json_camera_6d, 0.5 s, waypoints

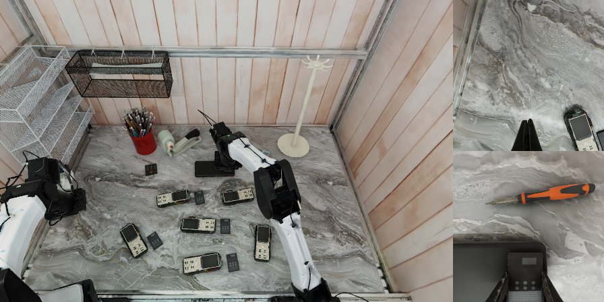R 7 59 1044, 0 33 94, 100 -1 1, 34. L -461 174 802, -11 32 94, 95 -23 19, 0. Camera 870, 0 -64 -77
{"right": {"position": [0.007, 0.059, 1.044], "rotation": [-0.007, -0.942, 0.335, 1.000, -0.006, 0.006], "gripper": 0.034}, "left": {"position": [-0.461, 0.174, 0.802], "rotation": [-0.280, -0.918, 0.282, 0.954, -0.232, 0.192], "gripper": 0.000}}

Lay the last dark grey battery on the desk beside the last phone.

{"right": {"position": [0.022, 0.049, 0.990], "rotation": [0.012, -0.957, 0.288, 1.000, 0.018, 0.018], "gripper": 0.029}, "left": {"position": [-0.461, 0.174, 0.802], "rotation": [-0.280, -0.918, 0.282, 0.954, -0.232, 0.191], "gripper": 0.000}}
